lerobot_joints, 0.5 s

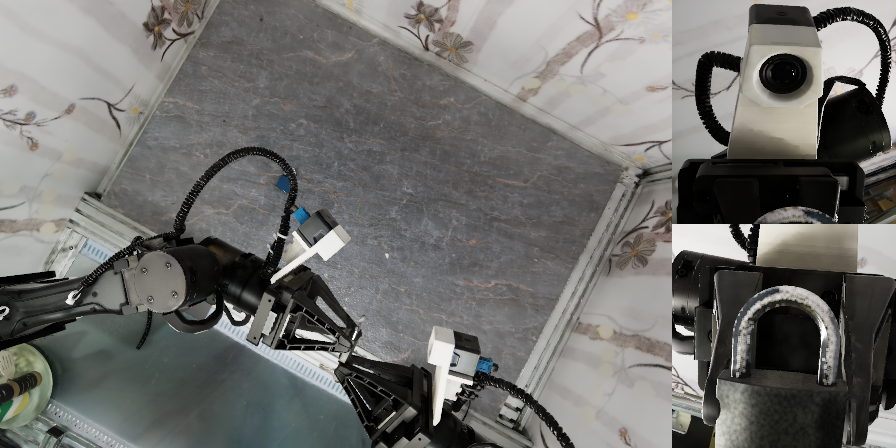R joints 40 54 81 -28 -41 67, 121 -52 502, 14 99 -1, 36 -6 -93, 15. L joints -48 67 74 7 37 -83, 152 -29 510, 5 -98 18, -31 16 94, 31. Camera 234 31 920, 5 2 -100, 48 -87 1
{"right_j1.pos": 40.1, "right_j2.pos": 53.6, "right_j3.pos": 81.3, "right_j4.pos": -28.1, "right_j5.pos": -41.2, "right_j6.pos": 67.5, "right_grip.pos": 16, "left_j1.pos": -48.1, "left_j2.pos": 66.7, "left_j3.pos": 74.4, "left_j4.pos": 7.4, "left_j5.pos": 37.1, "left_j6.pos": -83.4, "left_grip.pos": 33}

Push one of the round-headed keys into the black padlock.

{"right_j1.pos": 38.8, "right_j2.pos": 54.3, "right_j3.pos": 81.1, "right_j4.pos": -26.1, "right_j5.pos": -42.8, "right_j6.pos": 67.1, "right_grip.pos": 0, "left_j1.pos": -48.1, "left_j2.pos": 66.7, "left_j3.pos": 74.5, "left_j4.pos": 6.9, "left_j5.pos": 37.6, "left_j6.pos": -83.3, "left_grip.pos": 20}
